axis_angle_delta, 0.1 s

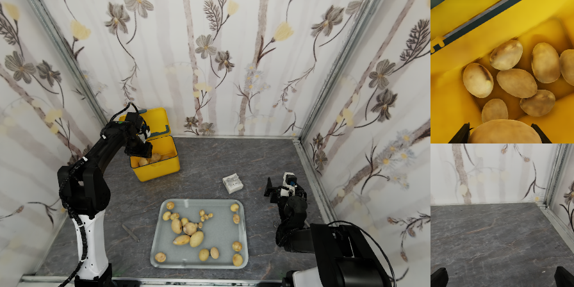R 366 -327 131, 98 -10 -15, -10 -100 1, 95. L 503 289 124, 28 0 -96, -13 -99 -3, 54. Camera -44 -50 803, 68 0 -73, 1 -100 1

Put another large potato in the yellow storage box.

right position: 0.0 0.0 0.0; rotation: -0.09 -0.82 -0.56 0.1; gripper: 9.5
left position: 0.5 0.2 -0.4; rotation: -0.01 -0.99 -0.16 2.4; gripper: 4.9
